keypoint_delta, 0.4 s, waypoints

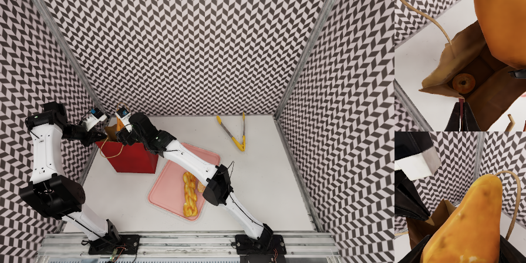R -323 583 499, -77 30 56, 59 1 81, 78. L -419 609 475, 42 78 46, 73 1 -68, 3. Camera 878, -1 78 63, 100 2 0

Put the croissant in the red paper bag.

R500504503491501483505501510 L499500500498500504505500497
